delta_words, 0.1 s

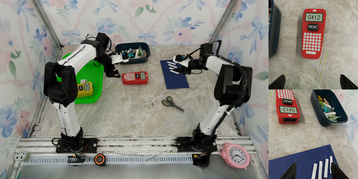R 260 706 621, -70 57 42, 20 -41 89, 53. L -89 694 576, 48 86 17, 18 9 -98, 88. Camera 842, 1 84 53, 100 -1 0

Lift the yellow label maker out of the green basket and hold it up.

R left 35 up 36 near 35 tipnear 11 cw 1 tipright 2 open 9 L left 79 up 10 near 26 tipaway 3 ccw 1 tipleft 3 open 1
